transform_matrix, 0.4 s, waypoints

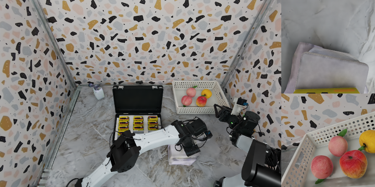R 402 -388 187, 96 23 -18, 14 -90 -42, 59. L 215 -216 84, 10 -42 -90, -97 -25 0, 60. Camera -126 47 873, 67 0 -74, 1 -100 0
right matrix: 0.252 0.135 0.958 0.402 -0.374 -0.900 0.225 -0.388 0.892 -0.415 -0.176 0.187; gripper: 0.059
left matrix: 0.227 -0.968 0.104 0.215 -0.872 -0.250 -0.422 -0.216 0.435 0.005 -0.901 0.084; gripper: 0.060

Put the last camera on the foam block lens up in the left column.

right matrix: 0.252 0.135 0.958 0.402 -0.374 -0.900 0.225 -0.388 0.893 -0.415 -0.176 0.187; gripper: 0.060
left matrix: 0.318 -0.936 0.153 0.218 -0.841 -0.353 -0.410 -0.186 0.437 0.002 -0.899 0.123; gripper: 0.047
